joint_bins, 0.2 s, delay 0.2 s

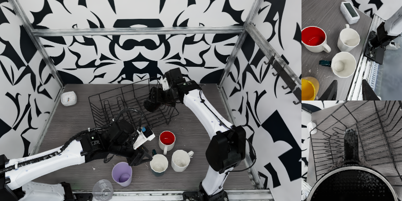R joints 22 101 97 -52 -18 25, 403 -95 240, 39 49 -78, 13 -87 -48, 82. L joints -61 76 61 -29 20 -8, 137 -48 216, 3 -75 -67, -87 -34 34, 38. Camera -121 -56 889, 63 -1 -78, -1 -100 0

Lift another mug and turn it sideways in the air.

131 138 142 120 145 123 111 116 147 148 114 117 131 102
